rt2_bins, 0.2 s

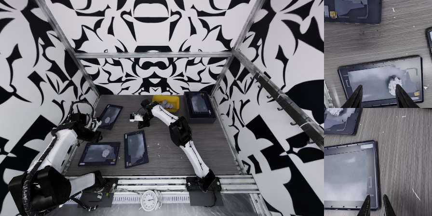R 359 108 57, -23 59 -78, 97 17 -16, 20. L 248 362 112, 23 -1 -97, -15 -99 -3, 50. Camera -49 -55 801, 62 -1 -78, -1 -100 1

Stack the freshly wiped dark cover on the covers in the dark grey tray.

0 128 132 127 128 127 131 200 125 131 128 129 130 130 115
